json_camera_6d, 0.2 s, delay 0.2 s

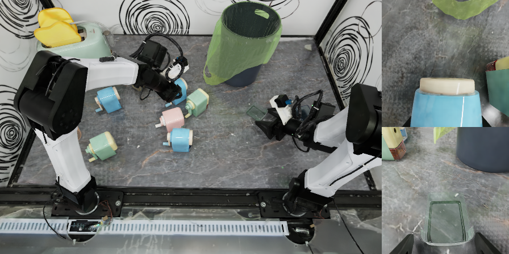R 264 -34 803, -63 -33 70, 71 -60 36, 71. L -61 -133 826, 43 11 90, 64 67 -39, 57. Camera 703, 0 -49 -87
{"right": {"position": [0.264, -0.034, 0.803], "rotation": [-0.301, -0.725, -0.620, 0.714, -0.602, 0.357], "gripper": 0.071}, "left": {"position": [-0.061, -0.133, 0.826], "rotation": [0.643, -0.735, -0.215, 0.635, 0.669, -0.386], "gripper": 0.057}}

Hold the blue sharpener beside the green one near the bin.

{"right": {"position": [0.264, -0.038, 0.801], "rotation": [-0.300, -0.714, -0.633, 0.708, -0.611, 0.354], "gripper": 0.072}, "left": {"position": [-0.060, -0.134, 0.826], "rotation": [0.646, -0.730, -0.222, 0.629, 0.674, -0.387], "gripper": 0.040}}
